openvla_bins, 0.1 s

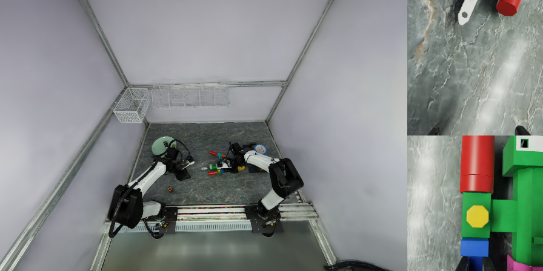R 149 245 884, -48 60 64, -14 -77 62, 12. L -109 252 831, 54 48 69, 48 50 -72, 54. Camera 889, -1 -62 -78

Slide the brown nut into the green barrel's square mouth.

128 128 128 128 128 128 0 122 131 124 120 117 132 149
